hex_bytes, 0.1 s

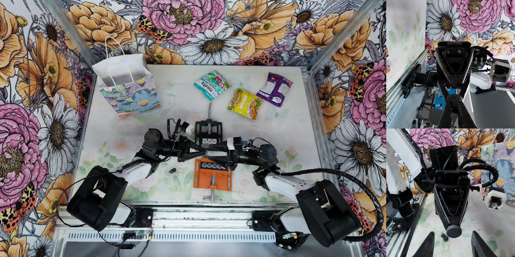R 78 724 178, -99 -1 12, 11 18 98, 42. L 41 726 181, 100 3 -9, 4 -98 19, 9. Camera 912, 1 94 35, 100 -1 0

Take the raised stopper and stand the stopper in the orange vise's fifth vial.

7FD80A8158008008008D8800800800800800800F18
